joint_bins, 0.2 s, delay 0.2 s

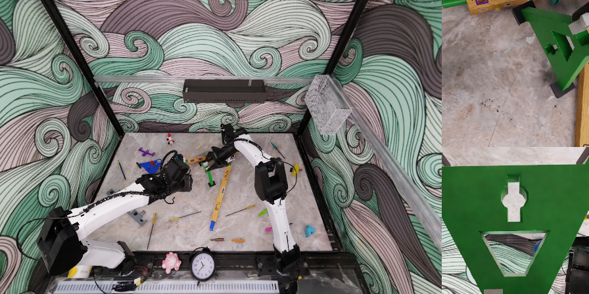R joints 24 132 119 -67 -50 86, 387 4 149, -21 74 -64, -87 -43 -22, 38. L joints -42 79 58 -32 -15 -36, 295 90 170, 61 -21 -77, -10 -98 18, 46. Camera -134 -53 896, 65 -1 -76, 0 -100 1

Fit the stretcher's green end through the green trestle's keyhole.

130 130 129 128 127 136 0 128 128 128 128 128 128 123
